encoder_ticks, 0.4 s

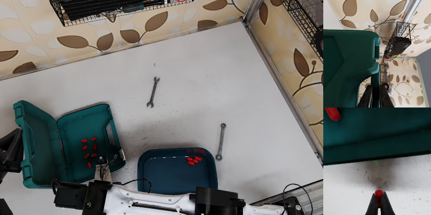R joints 67 141 119 -59 2 75, 209 167 25, 10 15 -98, -14 -98 -17, 5. L joints 22 102 38 68 65 -97, 406 310 214, 73 -68 5, 0 7 100, 14. Camera 159 -4 768, 35 -10 -93, -29 -96 0
2808,3654,3407,1379,2069,2902,5,2303,3212,2482,2823,2782,941,14

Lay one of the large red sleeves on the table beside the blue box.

2814,3655,3394,1404,2052,2901,24,2303,3212,2482,2823,2782,941,0
